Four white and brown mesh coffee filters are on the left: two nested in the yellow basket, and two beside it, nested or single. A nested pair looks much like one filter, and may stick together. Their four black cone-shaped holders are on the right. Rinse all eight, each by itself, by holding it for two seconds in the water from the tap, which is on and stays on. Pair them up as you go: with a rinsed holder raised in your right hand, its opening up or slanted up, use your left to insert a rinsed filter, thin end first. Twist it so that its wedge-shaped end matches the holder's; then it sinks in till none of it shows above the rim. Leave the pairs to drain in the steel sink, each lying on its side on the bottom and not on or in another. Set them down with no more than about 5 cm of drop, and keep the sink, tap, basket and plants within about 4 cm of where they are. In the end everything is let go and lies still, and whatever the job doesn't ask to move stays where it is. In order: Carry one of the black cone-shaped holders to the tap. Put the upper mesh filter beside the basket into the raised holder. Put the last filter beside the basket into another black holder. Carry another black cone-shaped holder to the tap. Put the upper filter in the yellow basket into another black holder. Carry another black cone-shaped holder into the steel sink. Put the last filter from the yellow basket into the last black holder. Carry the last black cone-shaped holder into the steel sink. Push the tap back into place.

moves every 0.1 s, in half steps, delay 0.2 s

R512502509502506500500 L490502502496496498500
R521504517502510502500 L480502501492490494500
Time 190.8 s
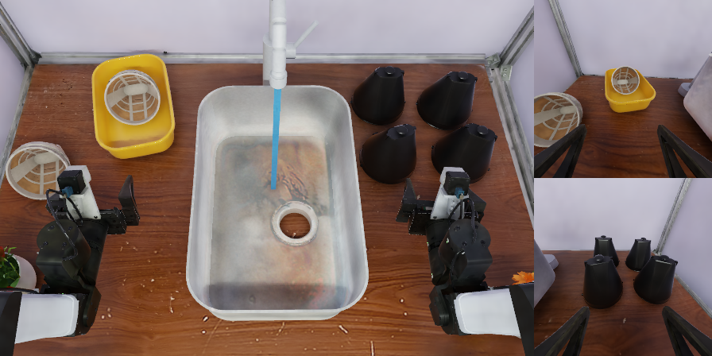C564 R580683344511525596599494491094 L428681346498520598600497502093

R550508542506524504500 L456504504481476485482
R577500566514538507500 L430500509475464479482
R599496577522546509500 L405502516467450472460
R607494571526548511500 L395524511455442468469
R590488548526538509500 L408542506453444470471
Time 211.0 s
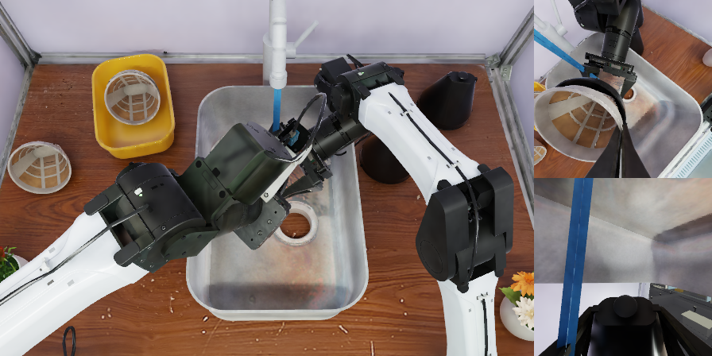C564 R503663336418540459549511414079 L505641319537580547570509430004

L500518502500500504510
L498520502
L496520500
L496516500
L498508502
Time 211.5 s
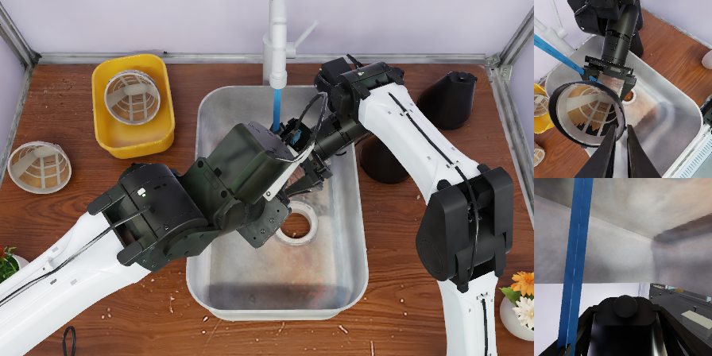C564 R503663336418540459549511414079 L505642320537580547570509430015

hold
L498502502
hold
L490484494
L483466485
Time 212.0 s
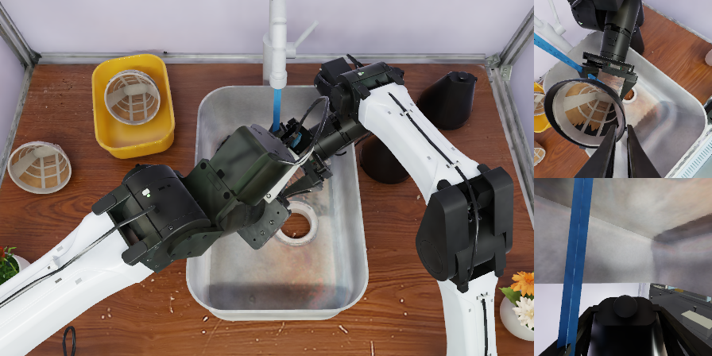C564 R503663336418540459549511414079 L505643320536580548570510430015

L469436473
L460408464
L460410462
L462432462
L467466468
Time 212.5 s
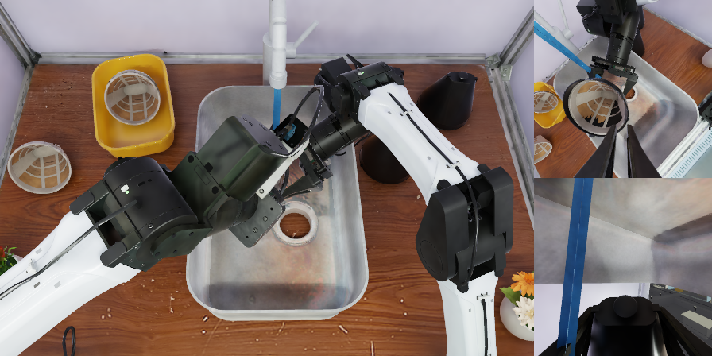C564 R503663336418540459549511414079 L502632318537579549571511430015

L475482475
L481486481
L487482485
L491480488
L491478488
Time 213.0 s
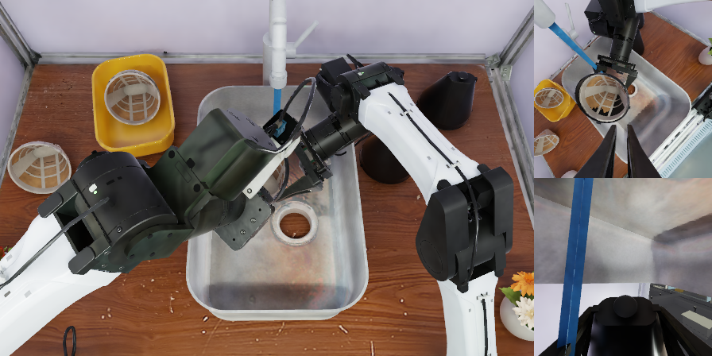C564 R503663336418541459549511414079 L499630315534581547570511430015

L492482490
L494486492
L494490496
L498494498
hold
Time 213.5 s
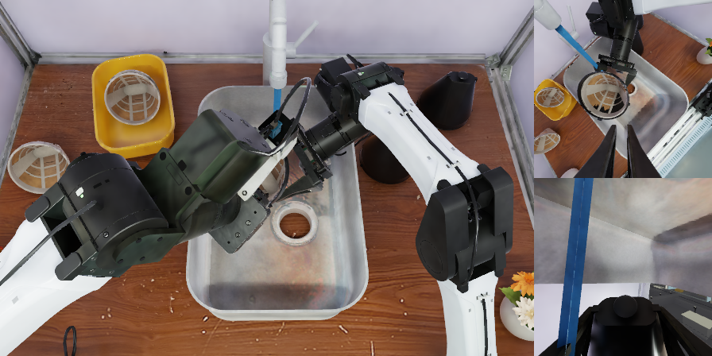C564 R503663336418541459549511414079 L498628314535580548570511429015

hold
hold
R500504504508500500490 L490510506500498498500
R500506510514498501490 L480518509502494498500
R499516522532496497490 L451540520506488496500
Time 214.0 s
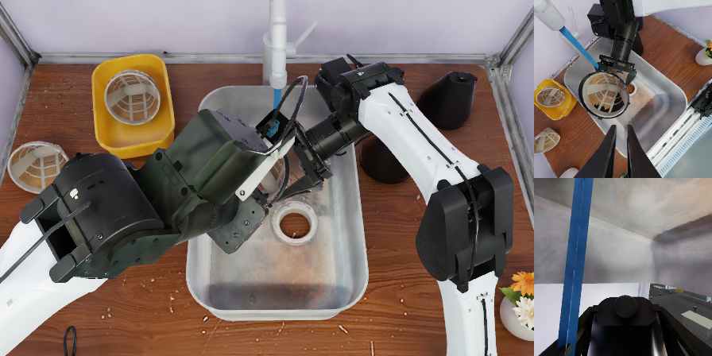C564 R503663336418541459549512414079 L498627314535580548570511430015

R499522530548494496490 L428558533510480494500
R498538548567494489490 L406574548516472491500
R501548560579494484490 L399574555523468489500
R497556572575502469490 L397574559527466489500
R490560580570510461490 L397572563529464489500
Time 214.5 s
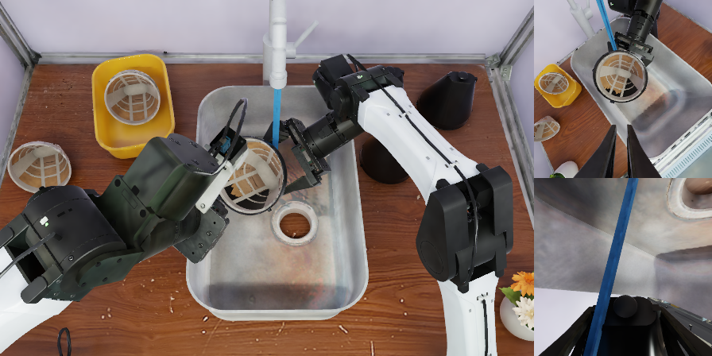C564 R503672343422554469552528419079 L480641315529579554580511441015

R488564584552526452490 L397574563528464491505
R490570584536542450490 L395574563530462493505
R496566580520554455490 L393572561530462495506
R501568576510562460490 L391572563530460497500
R503566566503562468490 L389570565532460499505
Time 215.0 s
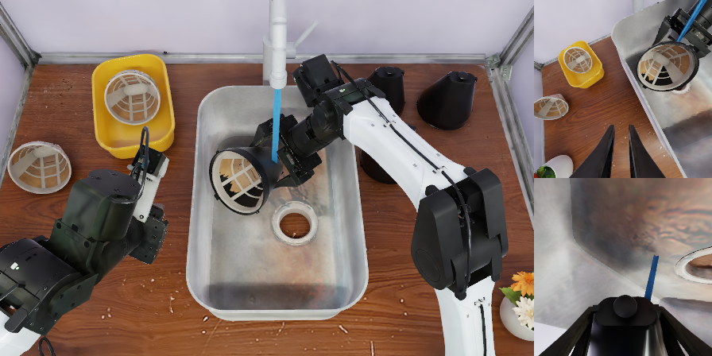C564 R501683354439579495551535422079 L455660323513571569593514467021

R499554560503558474490 L389570567532460501500
R496530552505548482490 L389568571532460503505
R492514548509540488490 L388562575534462506500
R492504538508530494490 L390564583536464508500
R495504530508520496490 L390562585536466510500
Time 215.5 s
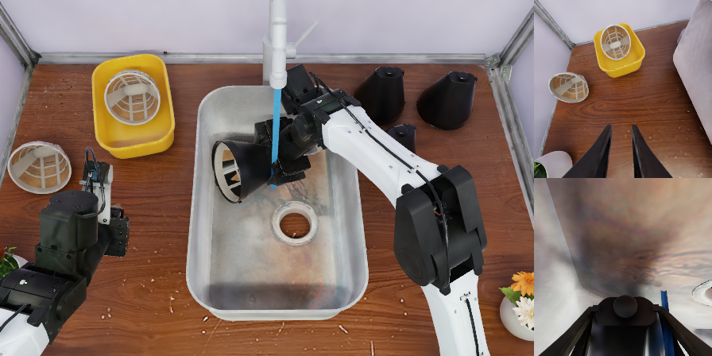C564 R501694361455589510529525408079 L428681332487563577598518502029

R493502522508512498515 L398550589537470512500
R491500518508508498515 L406534592539474512500
R491500516508504498514 L426510579539482512500
R491500514508504498500 L443494563536488510500
R494502510506502498500 L466474544532494509500
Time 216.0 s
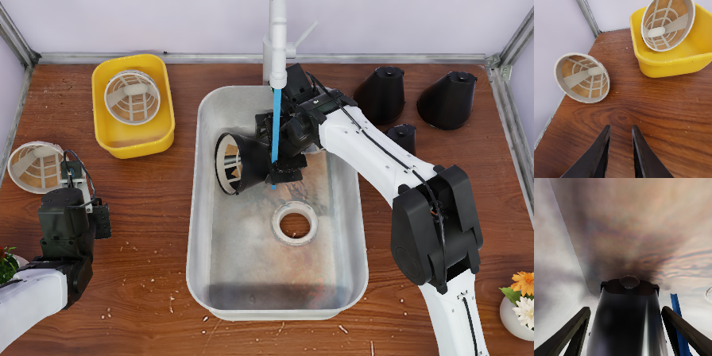C564 R501694363456589513523526406092 L411698344470557577595521521029

R498508506 L481470531524496507500
R502508502 L489474520516498507500
R502506502 L489484512510500504500
R502504500 L492492508506500504500
L492496506
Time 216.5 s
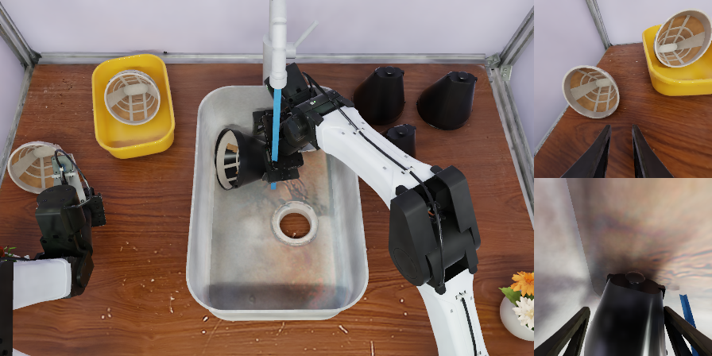C564 R500694364456588516523528407093 L408695349467547582594521526029

L494500502
L494502500
hold
L498504498
L500506498
